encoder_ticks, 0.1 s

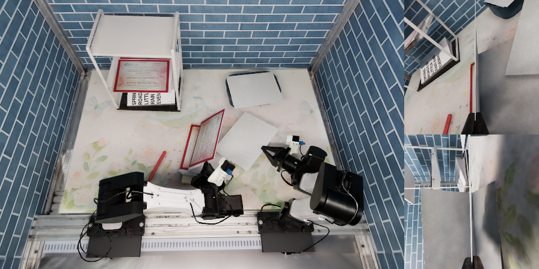R joints -24 83 7 41 -69 54, 262 -252 93, 65 73 -21, -9 -19 -98, 1. L joints -86 106 66 -42 -70 -43, 181 -21 142, 94 2 -34, -20 -79 -59, 2. Camera -123 17 963, 46 -3 -89, -2 -100 2
1779,2993,2132,2513,1262,2663,1,1069,3259,2800,1572,1254,1558,2

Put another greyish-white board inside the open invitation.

1846,3051,2203,2359,1188,2498,0,1069,3259,2800,1572,1254,1558,0
